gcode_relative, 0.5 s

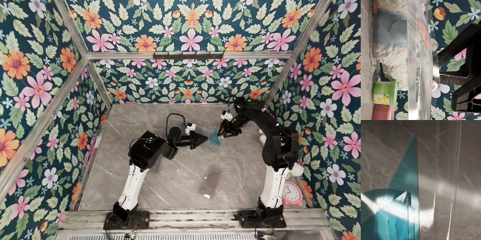R 385 -168 137, -7 51 -86, 7 -86 -51, 41. L 373 -78 119, 11 -99 -2, 3 -2 100, 9. Camera -117 62 902, 62 0 -78, -1 -100 -1

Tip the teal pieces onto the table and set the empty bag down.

T1 G91 G1 X0.8 Y-17.0 Z-13.4 A-0.1 B0.0 C0.2 S40.5
T2 G91 G1 X0.1 Y0.1 Z0.0 A0.0 B0.0 C0.0 S3.4
